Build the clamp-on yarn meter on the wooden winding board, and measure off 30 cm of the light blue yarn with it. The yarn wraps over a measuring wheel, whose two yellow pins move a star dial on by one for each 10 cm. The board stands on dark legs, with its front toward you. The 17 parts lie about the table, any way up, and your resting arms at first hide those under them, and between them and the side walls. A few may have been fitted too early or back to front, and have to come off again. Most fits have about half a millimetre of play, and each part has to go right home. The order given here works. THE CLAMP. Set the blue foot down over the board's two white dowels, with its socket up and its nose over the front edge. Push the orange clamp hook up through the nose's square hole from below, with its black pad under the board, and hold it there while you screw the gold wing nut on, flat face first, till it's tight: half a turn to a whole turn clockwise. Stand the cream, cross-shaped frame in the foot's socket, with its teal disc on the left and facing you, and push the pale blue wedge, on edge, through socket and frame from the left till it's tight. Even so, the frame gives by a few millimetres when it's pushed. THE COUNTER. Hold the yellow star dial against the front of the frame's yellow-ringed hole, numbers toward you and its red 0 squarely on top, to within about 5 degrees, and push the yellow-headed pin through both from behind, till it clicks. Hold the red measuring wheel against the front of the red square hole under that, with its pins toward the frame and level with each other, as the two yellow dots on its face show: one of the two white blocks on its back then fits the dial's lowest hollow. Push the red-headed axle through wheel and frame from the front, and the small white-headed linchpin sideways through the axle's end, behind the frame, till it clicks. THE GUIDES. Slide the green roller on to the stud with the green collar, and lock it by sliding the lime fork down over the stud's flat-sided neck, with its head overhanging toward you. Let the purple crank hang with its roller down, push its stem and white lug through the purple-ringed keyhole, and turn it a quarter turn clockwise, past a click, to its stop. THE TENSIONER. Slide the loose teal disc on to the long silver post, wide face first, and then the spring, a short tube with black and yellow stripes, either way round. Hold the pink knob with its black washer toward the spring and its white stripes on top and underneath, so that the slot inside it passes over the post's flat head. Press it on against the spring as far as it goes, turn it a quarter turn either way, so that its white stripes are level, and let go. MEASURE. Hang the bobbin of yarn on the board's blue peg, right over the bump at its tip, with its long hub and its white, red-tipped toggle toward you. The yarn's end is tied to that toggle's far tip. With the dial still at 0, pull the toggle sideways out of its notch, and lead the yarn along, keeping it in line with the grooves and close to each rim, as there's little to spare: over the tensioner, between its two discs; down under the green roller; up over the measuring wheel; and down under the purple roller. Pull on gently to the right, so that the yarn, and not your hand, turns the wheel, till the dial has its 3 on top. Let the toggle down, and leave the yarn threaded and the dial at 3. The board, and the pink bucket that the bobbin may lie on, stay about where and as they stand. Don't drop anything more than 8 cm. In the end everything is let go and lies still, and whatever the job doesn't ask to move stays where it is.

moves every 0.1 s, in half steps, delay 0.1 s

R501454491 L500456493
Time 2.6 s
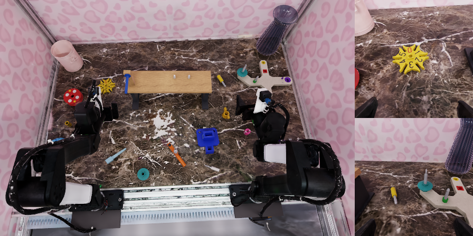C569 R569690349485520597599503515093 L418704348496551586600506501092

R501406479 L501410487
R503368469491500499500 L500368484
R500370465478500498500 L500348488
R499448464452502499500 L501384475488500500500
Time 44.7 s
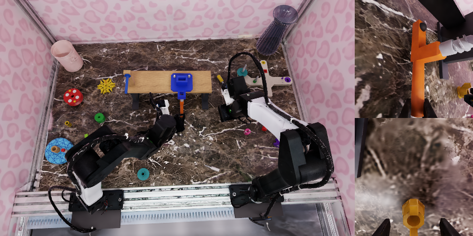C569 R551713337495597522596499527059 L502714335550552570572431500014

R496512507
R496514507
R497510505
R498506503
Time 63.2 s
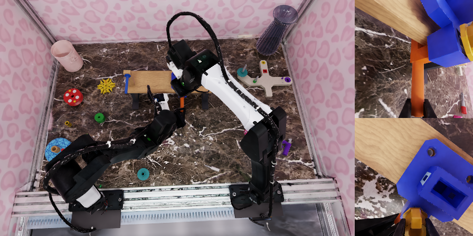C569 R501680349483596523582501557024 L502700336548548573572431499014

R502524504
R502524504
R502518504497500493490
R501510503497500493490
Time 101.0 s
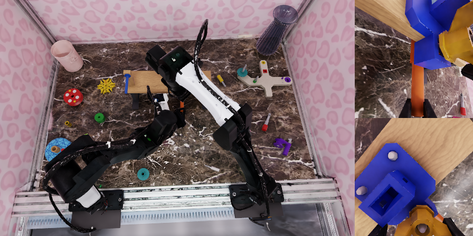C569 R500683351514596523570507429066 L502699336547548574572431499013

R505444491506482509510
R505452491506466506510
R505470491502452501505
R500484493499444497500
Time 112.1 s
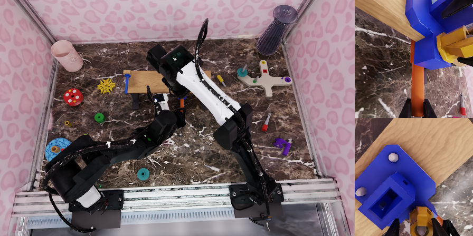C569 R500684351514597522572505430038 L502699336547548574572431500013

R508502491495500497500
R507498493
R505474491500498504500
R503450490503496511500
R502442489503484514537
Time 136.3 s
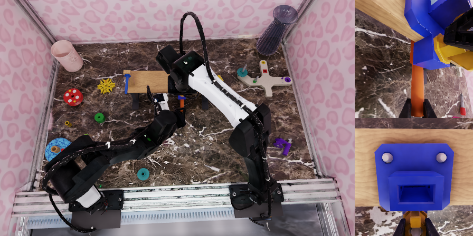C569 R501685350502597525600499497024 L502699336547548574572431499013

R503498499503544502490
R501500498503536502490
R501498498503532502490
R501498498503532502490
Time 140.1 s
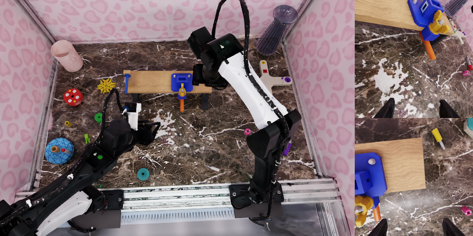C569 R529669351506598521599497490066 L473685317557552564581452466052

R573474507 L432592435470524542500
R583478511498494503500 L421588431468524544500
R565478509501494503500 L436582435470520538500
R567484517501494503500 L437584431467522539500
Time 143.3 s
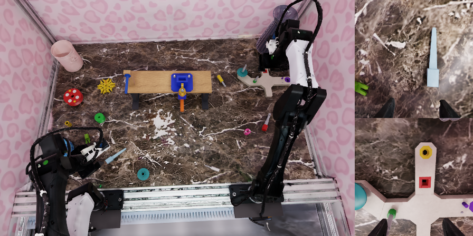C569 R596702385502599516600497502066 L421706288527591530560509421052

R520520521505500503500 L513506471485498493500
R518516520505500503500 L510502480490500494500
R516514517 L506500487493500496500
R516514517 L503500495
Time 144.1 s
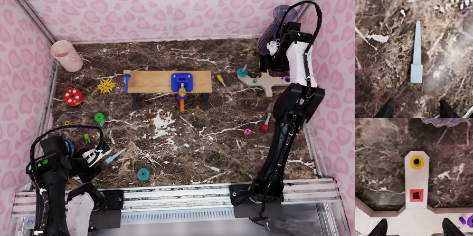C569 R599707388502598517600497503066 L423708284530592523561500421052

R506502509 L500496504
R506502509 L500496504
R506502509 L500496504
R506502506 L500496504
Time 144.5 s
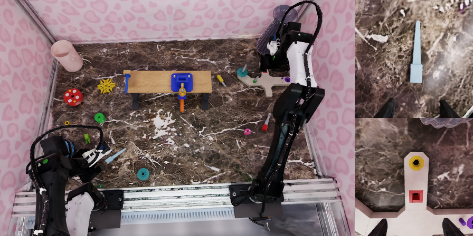C569 R600706388502598518600498503066 L423708284530592523561500421052

R503504502 L500496504
L500496504
L500498504
L500498504
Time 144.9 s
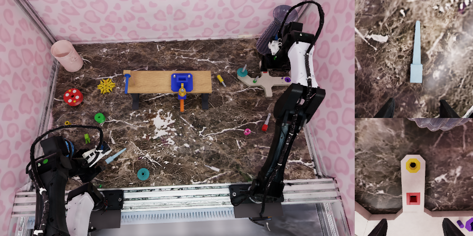C569 R600707389501598519600499502066 L423708284530592524561500421052

L500498504
L500498504
L498498503
hold
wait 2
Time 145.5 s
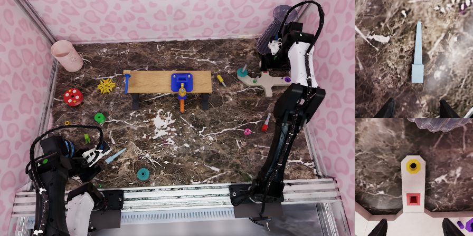C569 R600707389501598519600499502066 L423707284530592524561501421052

hold
hold
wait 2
R501516503 L507516504503500499500
R499530506 L512530507504500498500
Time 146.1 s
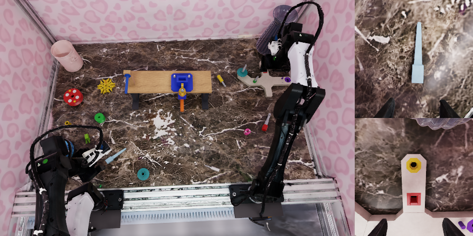C569 R600708389501598518600499502066 L422707285530592525561502421052

R499536506 L513538506
R501530510 L515542502500496496500
R503526511 L511536505500494496500
R503522511 L510532503499494497500
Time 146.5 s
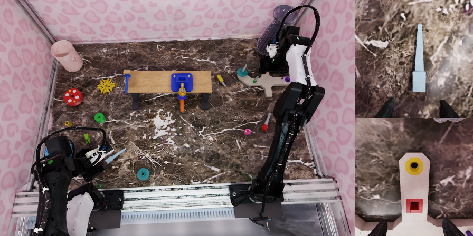C569 R600712389501598518600499502066 L424712286531591527560504420052

R502526508 L509528501
R500528507 L509526501
R501528505 L508526498497496498500
R501522503 L509526496495496497500
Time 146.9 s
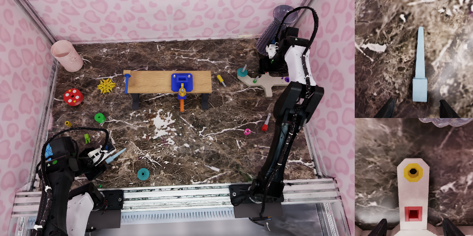C569 R600714390501598519600499502066 L425714287531591528560504420052

R502516501 L508528495495496497500
R502510501 L508526495495496497500
R500510500 L507522493497496498500
R500510500 L507516493
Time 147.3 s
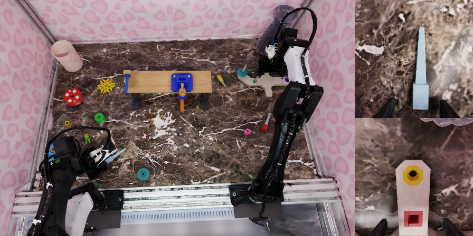C569 R600715390501598519600499502066 L426716288532591528560503420052

R500508500 L505514491496496500500
R500508500 L505512489494496499500
L505512489494496499500
L503512488494496499500
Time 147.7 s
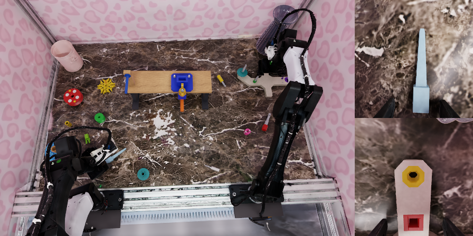C569 R600717390501598518600499502066 L426717288532591528560503420052

R502494501 L503512488494498499500
R502494501 L501508491
R502494501 L499504497
R501494503
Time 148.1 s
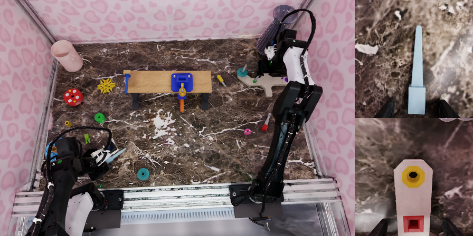C569 R600717390501598519600499502066 L426718287532591527561501421052

R502494501
R502496501
R501496503
R499496502
R501494503
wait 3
R499502497
hold
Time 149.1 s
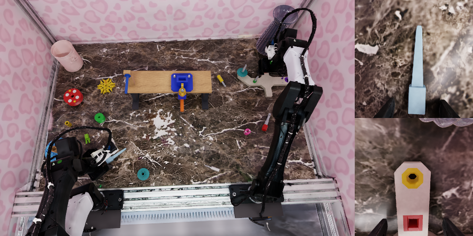C569 R600716390501598519600499502066 L426718287532591527561501421052

hold
R499502497500502500460 L498502499500500500460
R499502497500500500460 L499502497500500500460
R499502497500500500472 L498502499499500502474
R501502498500500500487 L499502497499500502491
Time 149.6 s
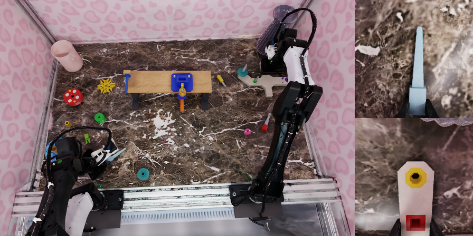C569 R600716390500598519600500502032 L426718287533590527561502421017

R501502498500500500487 L498502496499500502492
R501502498500500500487 L498502496499500502492
hold
hold
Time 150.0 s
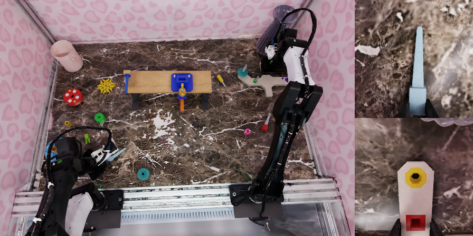C569 R600716390500598519600500502032 L426718287533590527561502421017

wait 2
L499502497
L499502497
hold
R496476488 L502470501502502501490
R490450478 L502440504506504501490
R484422472509500501490 L509434512516510500490
R481394474519500500490 L516436528528516501490
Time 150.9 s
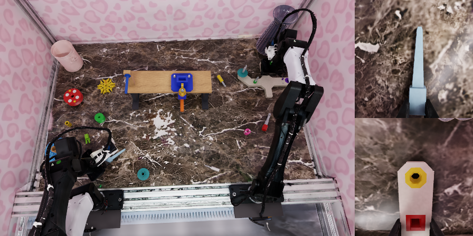C569 R599715386500599516600500501032 L426713287530591530560506420017

R479376485528500501490 L522452532530520497490
R478358510542500500490 L525456536533522496490
R470356522549500500490 L525456543536522494490
R465364519551498501490 L527454547541524494490
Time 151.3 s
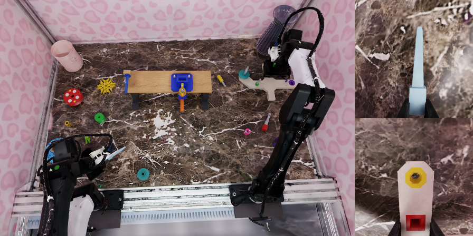C569 R598703381501597525600499500032 L427710289530589535554514417017

R461366518551498501490 L529454553544524494490
R461364521553498502490 L532454552544526494490
R465360523555498503490 L530456551544526494490
R465358523555498503490 L530452551545526495490
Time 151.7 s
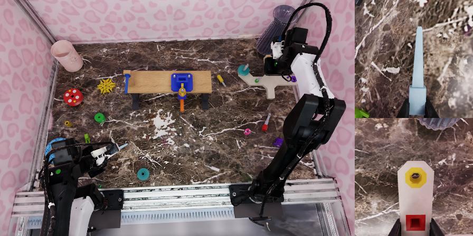C569 R593690379502591541600498500032 L430706293533583545547527416017

R466356521555498503490 L532450552548528494490
R465356519555498503490 L532448552548528494490
R460356516557498502490 L532448552550528495490
R457356513557498502490 L532444552550530495490
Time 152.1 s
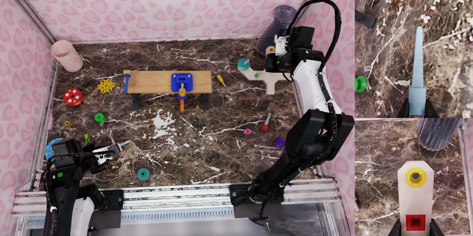C569 R589677378502583556600498499032 L432704298537575554539540417017

R456358515557496502490 L532444552549530497490
R451356515557498502490 L532440552550530498490
R448358513559498503490 L533442550551530496490
R445362509557498502490 L532442548550528495490
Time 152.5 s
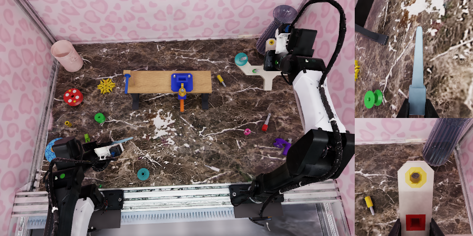C569 R582665376500572570600499500032 L435701302542567561530553421017

R440366506560500501490 L532438548551530496490
R436368505560502501490 L534434549550530498490
R432368503560504501490 L533436546550530498490
R428370503562504502490 L533436546550530498490
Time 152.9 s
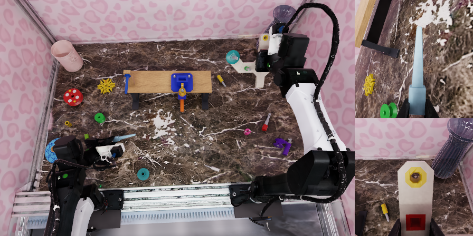C569 R571657373498559580600499503032 L438698307548557567523566428017

R429374501561506504490 L531436545550530498490
R427380497561506504490 L532434543552530499490
R453388504552508506490 L528438536545526499490
R454392502551508508490 L527436533545526499490
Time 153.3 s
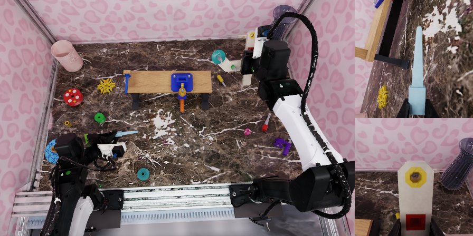C569 R556652371497546589600497505032 L440695311554546570516576437017

R449392499551510508490 L529434534548528499490
R431394493554508507490 L530436535549530500490
R443396493549506509490 L528442527542526500490
R449394495549508511490 L527436528545526499490
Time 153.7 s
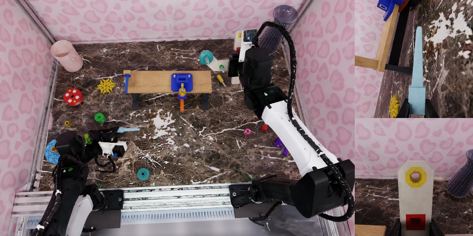C569 R545651370496537593600495506032 L442693315559540570512582444017

R450392493551510512490 L527434528547526500490
R436396489554510514490 L530432532551528501490
R447404491546506514490 L527438526544524501490
R449408492546508514490 L526438523547526500490
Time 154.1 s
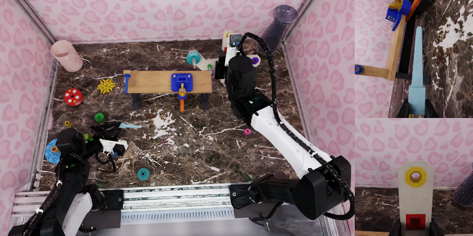C569 R534646367496525597600495505032 L444691318564532570508588453017

R448412494546510514490 L526432523548526501490
R434422490547510512490 L528432527551530501490
R442430491538506511490 L525436520544526501490
R448424489539508512490 L526430523548526501490
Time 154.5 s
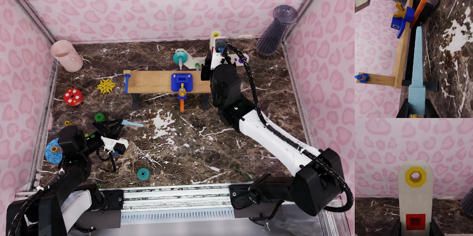C569 R523644365496513599600494505032 L446689321569524568505592462017

R451418489543510514490 L527426526552526503490
R441418485544508515490 L527428528552528503490
R446424486537504516490 L522428525549524504490
R459422487536506517490 L521428522547522503490
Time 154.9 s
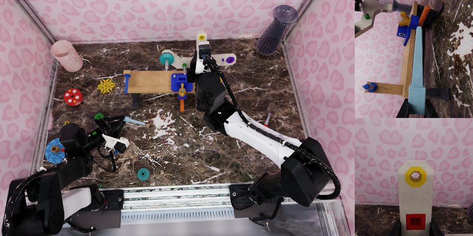C569 R513644364496503600600493504032 L448686324574516566502596474017

R471416490535508519490 L520434517545522504490
R470414488535506519490 L521442515538520502490
R470416488531504519490 L518446513537520501490
R476414490531504519490 L517450510534518502490
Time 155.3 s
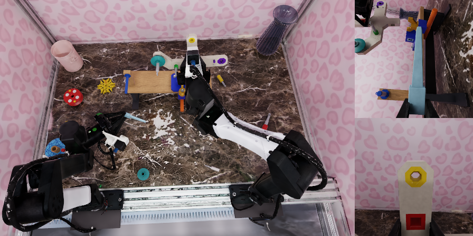C569 R507643363498496600600492502032 L449683326577510563501599484017

R482414491528504519490 L515454509529516502490
R485418491526502518490 L514454508527514502490
R483424490524502519490 L514458508525514501490
R483426490524500519490 L514462508522514502490
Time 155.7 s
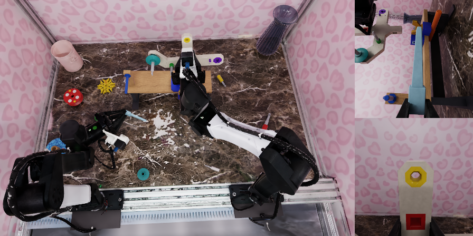C569 R505641362499491600600492501032 L450681327579506562500600491017

R480430490524500519490 L512466507521514501490
R486432492522500518490 L513466506521512501490
R493432493520500517490 L511468505518512501490
R497432493517500518490 L511470502516510500490
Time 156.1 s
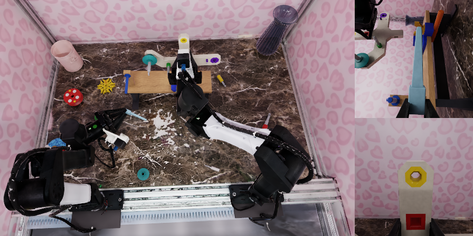C569 R502640361499488599600493500032 L451680327580504560499600494017

R499432495517500518490 L510470503516510500490
R499434495517500518490 L508472502514510499490
R499436495517500518490 L508476502512508500490
R499444495514498516490 L505486499505506499490
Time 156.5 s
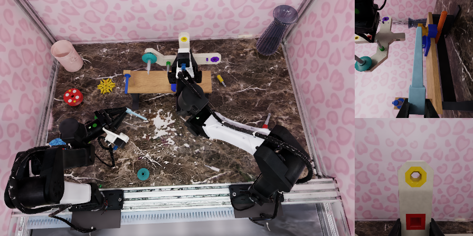C569 R502636362500485599600496499032 L451677328582501558499600500017

R499466495510498511490 L504494498
R499486497504498505490
R498494499
L498502503
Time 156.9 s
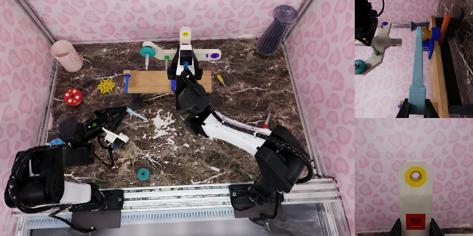C569 R502632361501481598600501499032 L452676327583500556499600501017

L498502503
hold
hold
hold
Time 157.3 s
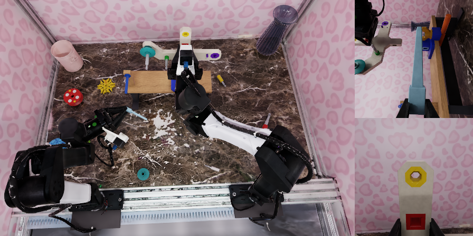C569 R502632361501481598600501499032 L452676328583500556499600501017

L499504502
hold
hold
hold
hold
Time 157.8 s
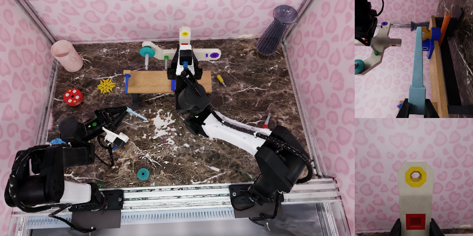C569 R502632361500481598600500500032 L452676328583500556499600501017

hold
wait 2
R499518497
R498538496
R495556497
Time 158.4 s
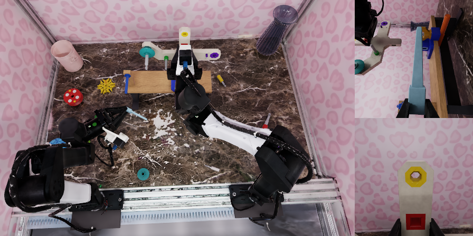C569 R502632361500480598600501500032 L452676328583500556499600500017

R494572499
R493576500
R498568499
R501554498
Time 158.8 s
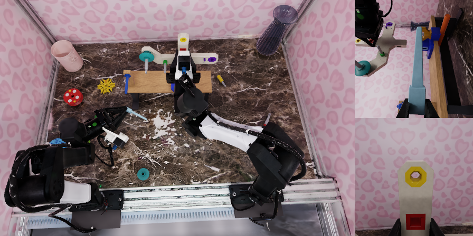C569 R501639361499481598600501501032 L452676328583500556499600500017

R502546497
R501546498
R501548498
R501550498
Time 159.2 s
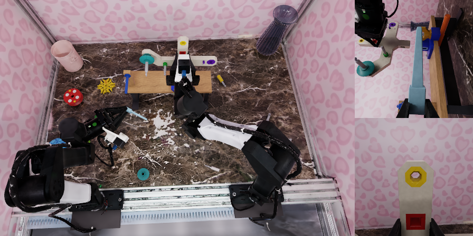C569 R501641361500479598600502501032 L452676328583500556499600500017

R504552498
R504548498
R504542498
R503536499
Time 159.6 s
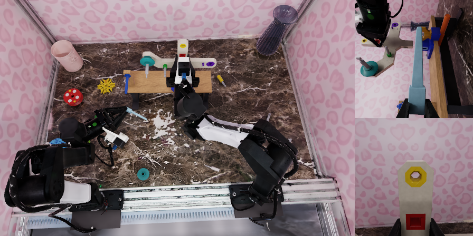C569 R501644361500479598600502501032 L452676328583500556499600500017

R503534499
R503536499495502497490
R503532499495502497490
R503520499
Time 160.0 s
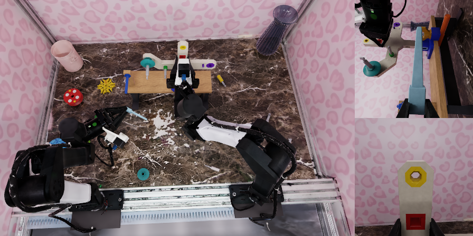C569 R501647360499481598600501501032 L452676328583500556499600500017

R503506499
hold
hold
hold
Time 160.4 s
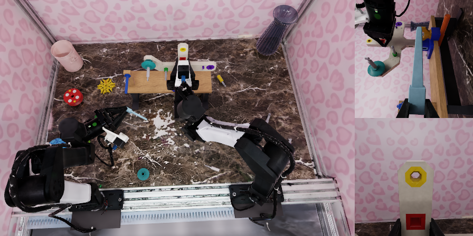C569 R501648360500481598600501500032 L452676328583500556499600500017

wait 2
R500506500
R500512500
R500514500
R500512500
R500506500
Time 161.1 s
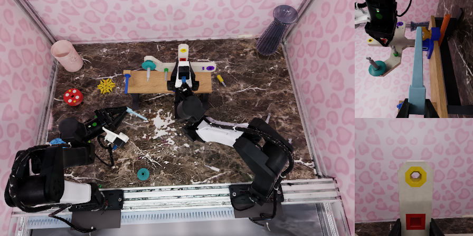C569 R501650360500481598600501500032 L452676328583500556499600500017

hold
hold
hold
hold
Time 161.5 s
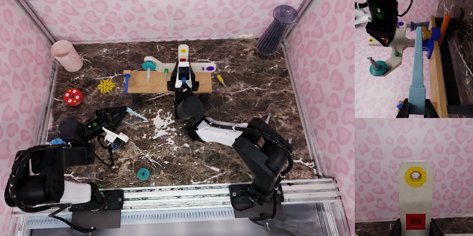C569 R501650360500481598600501500032 L452676328583500556499600500017

hold
R499508502498498499507
R499514502
R499516502
R499518502
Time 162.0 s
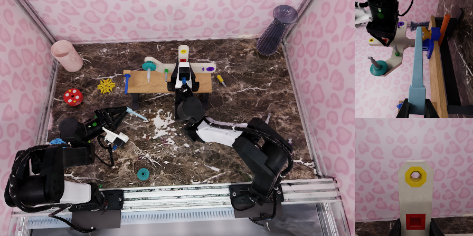C569 R501650360500481598600502500032 L452676328583500556499600500017

R496524502
R496530502
R495534504
R495538504497498493500
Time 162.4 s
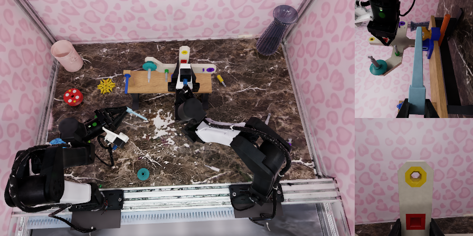C569 R502651360501479598600504500032 L452676328583500556499600500017

R492540505495498492500
R491542504495498492500
R490546505494498491500
R489552507492496490500
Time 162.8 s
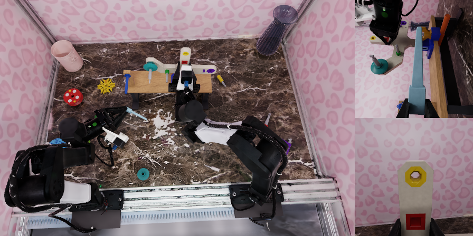C569 R503651359502477597600506499032 L452676328583500556499600500017

R487558506490496489500
R486564508488496488500
R485568509488496486500
R482568510484496483500
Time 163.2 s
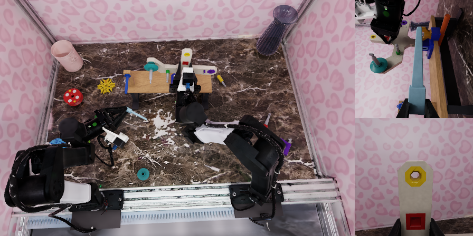C569 R503652359503474597600509499032 L452676328583500556499600500017

R481568512483496482500
R500500500500500500500
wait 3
R493504503496500495500
R489506507493498489500
R489506507493498489500
R485510509491498485500
R478514513486498480500
R478514513486498480500
